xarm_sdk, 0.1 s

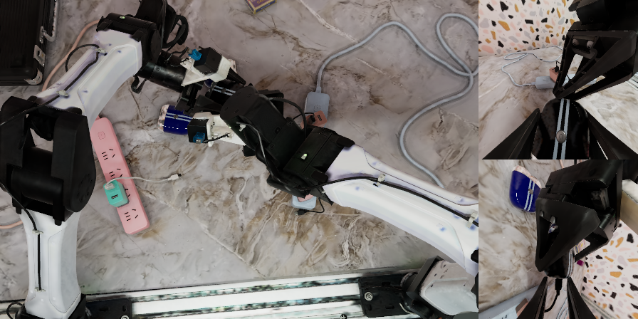R 340 -31 128, 70 17 -69, 71 -2 71, 27. L 363 -5 109, -35 -88 -32, -93 36 1, 59. Camera 73 13 813, 24 -3 -97, -9 -100 1
right.set_servo_cartesian([339.6, -30.8, 127.6, 134.5, -7.9, 96.3])
right.set_gripper_position(246)
left.set_servo_cartesian([362.7, -4.8, 109.4, 179.0, -71.6, -110.4])
left.set_gripper_position(534)

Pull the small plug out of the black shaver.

right.set_servo_cartesian([342.4, -33.9, 127.4, 134.5, -7.8, 95.4])
right.set_gripper_position(0)
left.set_servo_cartesian([363.3, -4.2, 107.7, 178.6, -71.5, -110.2])
left.set_gripper_position(167)
